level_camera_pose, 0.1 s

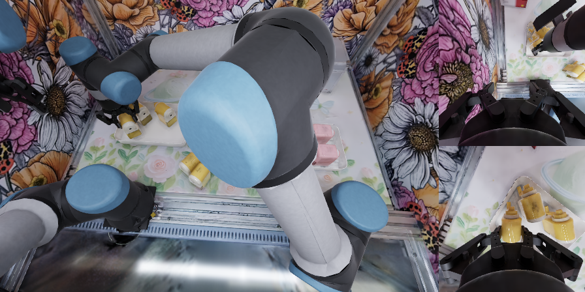R -328 601 419, 0 100 0, 87 0 49, 44. L -474 399 312, 0 100 0, 100 0 -7, 85. Camera 689, 0 88 47, 100 0 0
R418650355500600500587500549044 L382600328500600500600500493085

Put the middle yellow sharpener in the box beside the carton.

R418651355500600500587500549004
